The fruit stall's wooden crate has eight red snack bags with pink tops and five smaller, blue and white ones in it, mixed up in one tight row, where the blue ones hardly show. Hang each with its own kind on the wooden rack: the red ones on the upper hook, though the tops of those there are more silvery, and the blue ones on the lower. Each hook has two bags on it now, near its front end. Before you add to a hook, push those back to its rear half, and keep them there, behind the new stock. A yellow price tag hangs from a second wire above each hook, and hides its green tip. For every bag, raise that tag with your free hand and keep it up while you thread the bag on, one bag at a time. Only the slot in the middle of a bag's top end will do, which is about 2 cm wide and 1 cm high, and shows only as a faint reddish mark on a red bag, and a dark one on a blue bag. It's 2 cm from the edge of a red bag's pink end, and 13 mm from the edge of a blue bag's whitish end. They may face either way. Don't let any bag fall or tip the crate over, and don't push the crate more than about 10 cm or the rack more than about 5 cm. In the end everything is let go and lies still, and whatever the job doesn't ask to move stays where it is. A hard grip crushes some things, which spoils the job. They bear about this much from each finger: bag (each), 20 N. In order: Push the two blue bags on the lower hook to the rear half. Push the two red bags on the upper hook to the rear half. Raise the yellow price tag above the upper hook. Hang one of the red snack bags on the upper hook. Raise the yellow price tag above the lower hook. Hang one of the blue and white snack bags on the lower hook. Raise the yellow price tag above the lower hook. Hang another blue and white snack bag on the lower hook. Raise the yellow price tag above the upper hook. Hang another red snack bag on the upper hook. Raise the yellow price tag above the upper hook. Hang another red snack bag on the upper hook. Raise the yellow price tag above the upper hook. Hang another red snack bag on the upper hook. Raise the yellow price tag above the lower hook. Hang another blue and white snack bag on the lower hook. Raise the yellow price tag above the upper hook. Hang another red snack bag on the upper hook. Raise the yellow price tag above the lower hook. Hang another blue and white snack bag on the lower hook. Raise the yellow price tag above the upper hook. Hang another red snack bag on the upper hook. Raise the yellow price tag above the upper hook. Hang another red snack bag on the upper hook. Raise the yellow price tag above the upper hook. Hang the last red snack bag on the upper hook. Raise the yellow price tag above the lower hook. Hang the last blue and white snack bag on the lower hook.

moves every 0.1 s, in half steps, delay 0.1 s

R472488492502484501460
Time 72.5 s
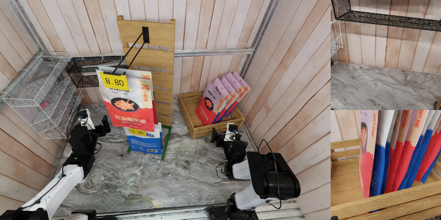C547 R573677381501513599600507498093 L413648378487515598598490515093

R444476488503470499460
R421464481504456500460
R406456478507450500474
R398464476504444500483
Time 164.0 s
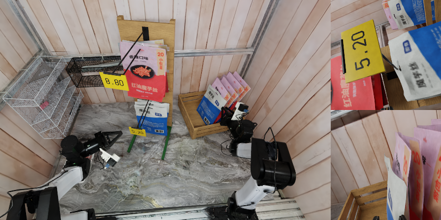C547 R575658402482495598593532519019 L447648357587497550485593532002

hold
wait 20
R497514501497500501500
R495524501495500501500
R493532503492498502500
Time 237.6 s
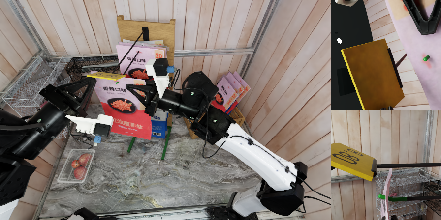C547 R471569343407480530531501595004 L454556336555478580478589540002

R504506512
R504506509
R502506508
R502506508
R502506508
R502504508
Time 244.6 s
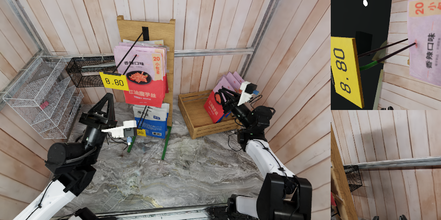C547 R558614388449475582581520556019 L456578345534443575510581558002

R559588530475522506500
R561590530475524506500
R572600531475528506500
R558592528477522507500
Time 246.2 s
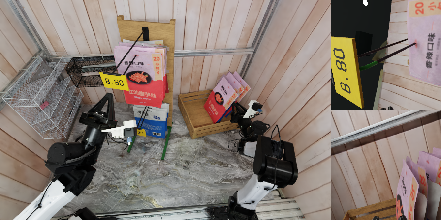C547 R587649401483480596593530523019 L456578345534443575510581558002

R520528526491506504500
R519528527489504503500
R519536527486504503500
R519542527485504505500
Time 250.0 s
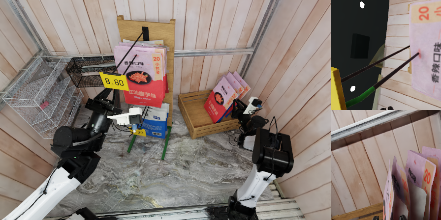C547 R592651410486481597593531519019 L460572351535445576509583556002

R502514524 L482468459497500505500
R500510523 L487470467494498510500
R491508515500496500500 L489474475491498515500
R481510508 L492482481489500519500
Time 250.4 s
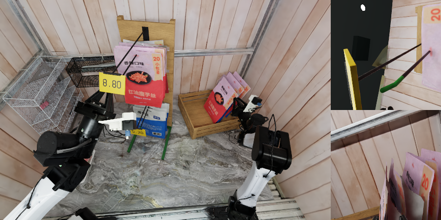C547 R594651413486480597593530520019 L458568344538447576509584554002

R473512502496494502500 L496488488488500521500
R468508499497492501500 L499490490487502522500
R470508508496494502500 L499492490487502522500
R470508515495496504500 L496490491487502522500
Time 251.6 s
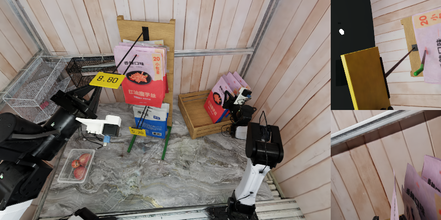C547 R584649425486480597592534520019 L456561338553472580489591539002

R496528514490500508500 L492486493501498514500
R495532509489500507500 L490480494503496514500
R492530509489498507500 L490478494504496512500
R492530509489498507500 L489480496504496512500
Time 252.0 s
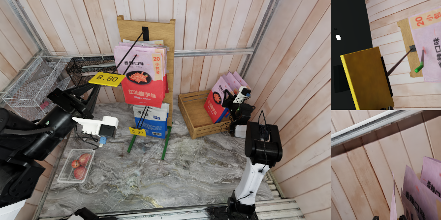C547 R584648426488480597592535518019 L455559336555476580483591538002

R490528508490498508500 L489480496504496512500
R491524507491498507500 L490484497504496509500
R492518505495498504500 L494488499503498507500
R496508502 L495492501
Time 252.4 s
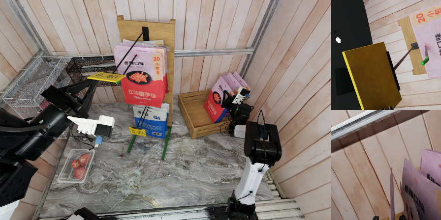C547 R583651427488483598591538517019 L454557335555478580480590538002

L496492502
L496488502
L495486501506498501500
L496488500
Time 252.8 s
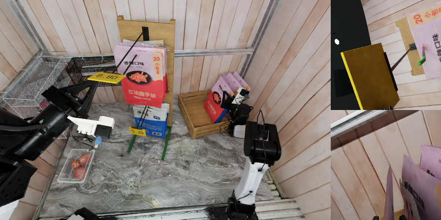C547 R583652427488484598591539517019 L454558336556479581479590538002

L496492500
L499492497
L499492497
L498492499
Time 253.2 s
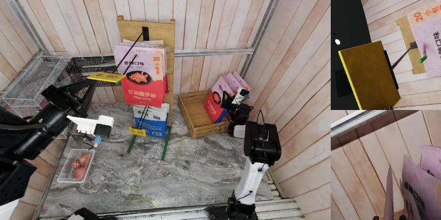C547 R583652427488484598591539517019 L454558336555479581478589539002

L498492499
L498494499
hold
hold
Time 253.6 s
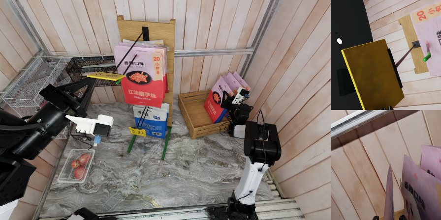C547 R583652427488484598591539517019 L454556336555478580478589540002

hold
hold
hold
R500498500500500500486
R500498500500500500486
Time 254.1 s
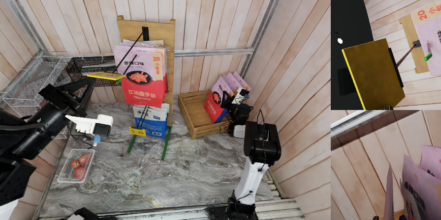C547 R583652427488484598591539517015 L454556336555477580478589540002

R500498500500500500495
R499486497
R502484497
R502484497
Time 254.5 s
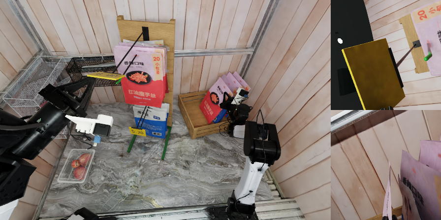C547 R583654428488486598590539517003 L454556336555477580478589540002

R502484497
R502486497
R502486497
R502484497
R502486497
R502486497
R502486497
R502486497
R502488497
R501486498
R501488498
R499488497
R501488498
R501488498
R501488498
R501488498
R501490498
R501490498
R501492498
R501494498
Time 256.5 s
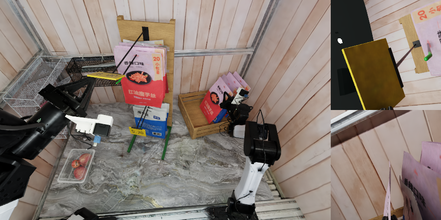C547 R583653427488486598590539517003 L454556336555477580478589540002

hold
hold
hold
R498500499500500500512
R500504500500500500512
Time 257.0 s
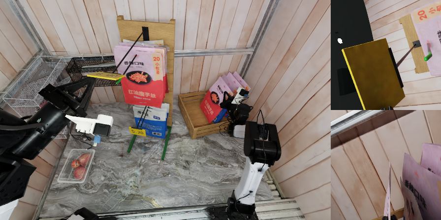C547 R583652427488484598591539518005 L454556336555477580478589540002

R499512502497500501507
R500538507490500501500
R503556511482500503500
R502562513479500504500
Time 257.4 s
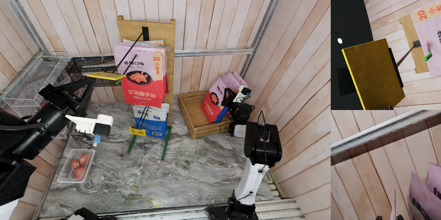C547 R582645426487475596591535521014 L454556336555477580478589540002

R502564513477500503500
R501566514477500503500
R503564514477500503500
R502564513479500504500
R502560513479500504500
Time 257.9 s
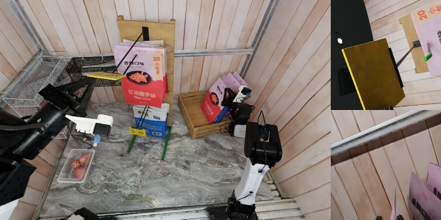C547 R582646426488476596591536521014 L454556336555477580478589540002

R501552510484500504500
R502544508487500502500
R501528505492500502500
R499512502
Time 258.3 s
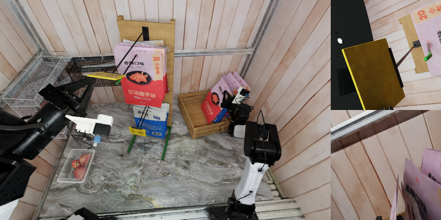C547 R583652427488483598591538517014 L454556336555477580478589540002

hold
R499494497
R499494497
R499496497
R498494499
R499494497
R499494497
R498496499
R499496497
R498496499
R499496497
R499496497
R498496499
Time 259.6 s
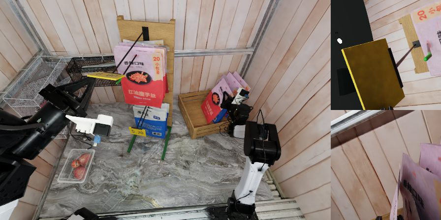C547 R583653427488485598591539517014 L454556336555477580478589540002

R498496499
R500496500501500498492
R500496500501500498492
hold
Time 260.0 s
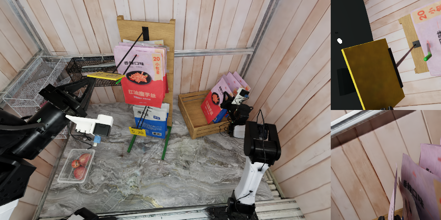C547 R583653427489484598591539517006 L454556336555477580478589540002

hold
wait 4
R498476499
R498454499
R495414501
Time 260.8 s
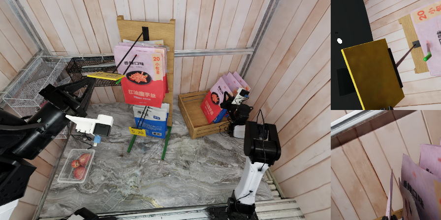C547 R583653427489485598591539517003 L454556336555477580478589540002

R490374501
R487332502507500500500
R488342497515500498500
R490322494520500498500
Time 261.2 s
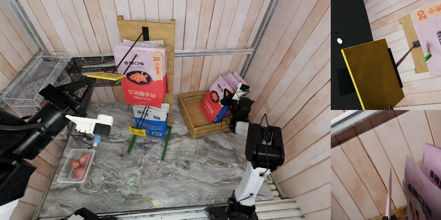C547 R582646428487493599590541514003 L454556336555477580478589540002

R489324487520500498500
R492356486517502499500
R487338478520500498500
R477352453521494496500
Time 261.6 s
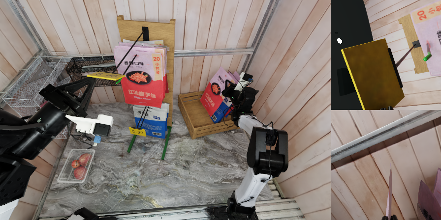C547 R580633429486493599590541516003 L454556336555477580478589540002

R467358434524490496500
R471374436526490495500
R465386430527488493500
R459408424525484494500
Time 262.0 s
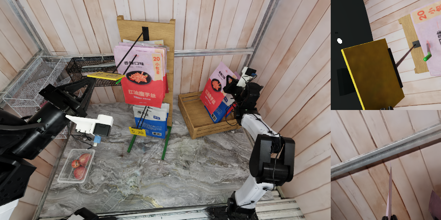C547 R577622423483491598590540519003 L454556336555477580478589540002

R452420413522480494500
R446414403523478493500
R455408419526482495500
R456404418527482493500
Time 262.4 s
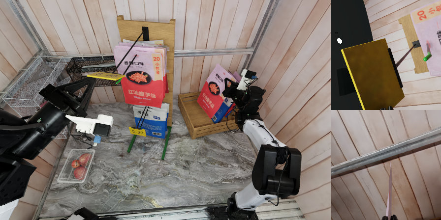C547 R571619414474490596588539528003 L454556336555477580478589540002

R455410415526480495500
R452418406525478494500
R458424421524482496500
R457422420524482496500
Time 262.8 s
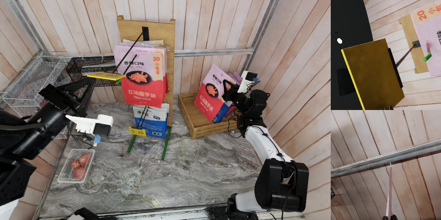C547 R565614403465486593586536537003 L454556336555477580478589540002

R454426417524482496500
R452430406522480494500
R461432421521484496500
R461430421521482496500
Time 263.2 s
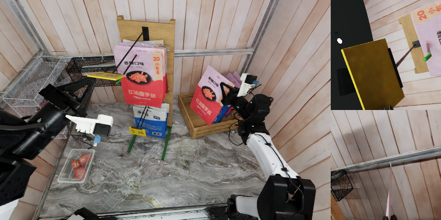C547 R558609393456483588582533547003 L454556336555477580478589540002

R460434418519482495500
R454442409517480494500
R462446424516484496500
R461444421518484497500
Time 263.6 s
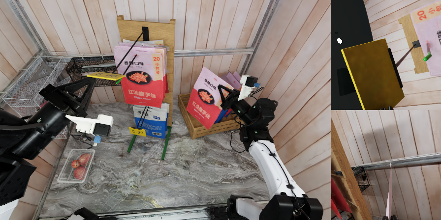C547 R552604383447481583578529556003 L454556336555477580478589540002

R461448421516484496500
R457452412515482498500
R465454426515486498500
R465452426515486498500
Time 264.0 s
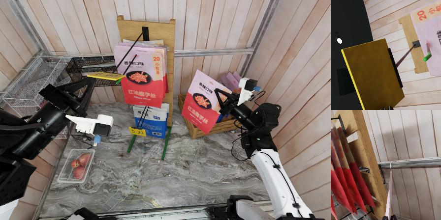C547 R545600372439479577572526564003 L454556336555477580478589540002

R464454425514484497500
R459454417514482497500
R470456429514486497500
R466452428516486496500
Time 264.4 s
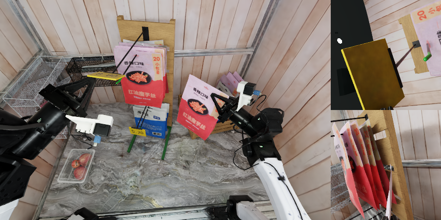C547 R539597362432478570566523572003 L454556336555477580478589540002

R463450429516486496500
R452444420516482496500
R468442432518488497500
R468432432522488499500
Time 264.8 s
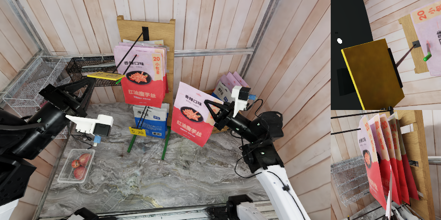C547 R531596353424480561558521579003 L454556336555477580478589540002

R465430430522488499500
R453426423522484499500
R471432439521492501500
R475430445521494501500
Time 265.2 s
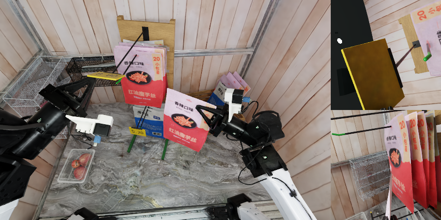C547 R521592343415481550547517587003 L454556336555477580478589540002

R471432448521494501500
R458428442521490501500
R470436456520494502500
R469438465520496502500
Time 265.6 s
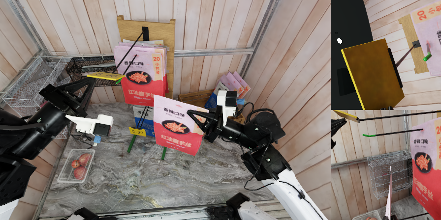C547 R513587334410481538537512592003 L454556336555478580478589540002

R465438470519496504500
R452430464519492504500
R445426467520492505500
R443424478519496507500
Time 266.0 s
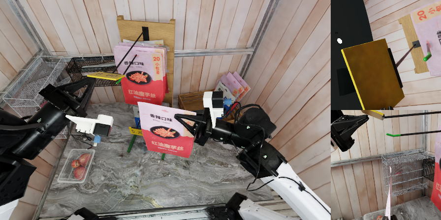C547 R502585328405484528527509596003 L454556336555478580478589540002

R455428489518500509500
R453432504517504510500
R450430517516506512500
R455428517515508514500
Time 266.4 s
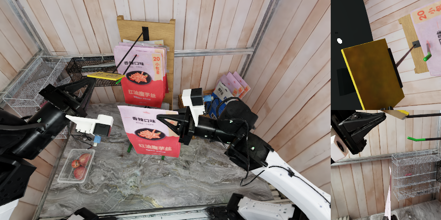C547 R490582327403487522521506598003 L454556336555478580478589540002

R453426523516508516500
R458422524516508519500
R461416523515508521500
R480416514517508522500
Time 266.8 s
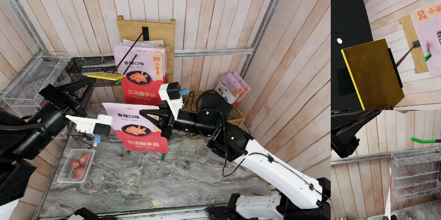C547 R478583332403491522521506598003 L454556336555478580478589540002

R490414508519508523500
R497410505518506525500
R494408506518506525500
R494414506518506525500
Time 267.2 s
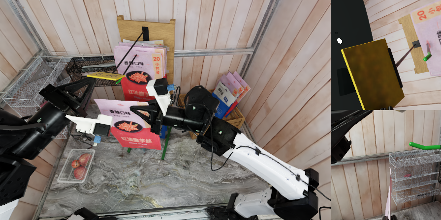C547 R471582335403491523522506597003 L454556336555478580478589540002

R498418503516504524500
R502418501516504524500
R505416499516504524500
R507414497516504524500
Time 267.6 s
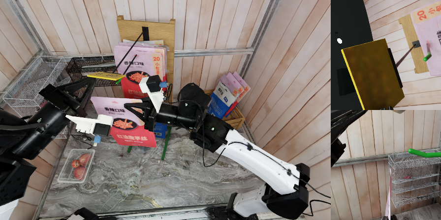C547 R467581337403491523522506597003 L454556336555478580478589540002

R507416497516504524500
R508420498516504524500
R514424497515506521500
R517424494515506521500
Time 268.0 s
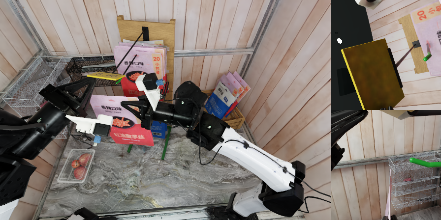C547 R465580337403491523522506597003 L454556336555478580478589540002

R520422493516504524500
R521424492514504523500
R520426493514504523500
R520430493514504520500
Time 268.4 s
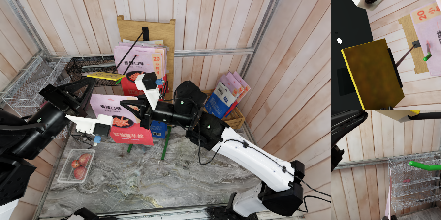C547 R465579337403489523523505597003 L454556336555478580478589540002

R517442494513502517500
R512464496509502512500
R505486499504500505500
hold
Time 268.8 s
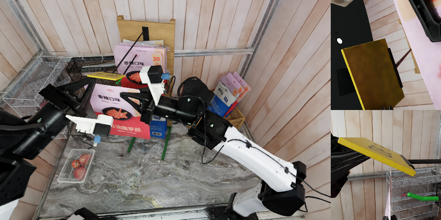C547 R467570337405479523524501597003 L454556336555478580478589540002

R501504498
R501506498
R500504500
R500506500
R500506500
R500504500
R500506500
R500506500
R500504500
R500504500
R500504500
hold
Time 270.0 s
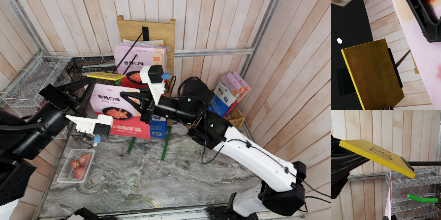C547 R467570337405479523524501597003 L454556336555478580478589540002

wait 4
R508490502501502503500
R513480505501504505500
R512480503502504504500
R512480500
R512480500
R512480500503502507500
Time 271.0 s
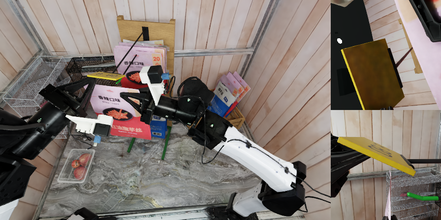C547 R467571337405480523524501597003 L454556336555478580478589540002

R512478500503502507500
R512478500503502507500
R510480499503502507500
R508480498503502507500
R508482498
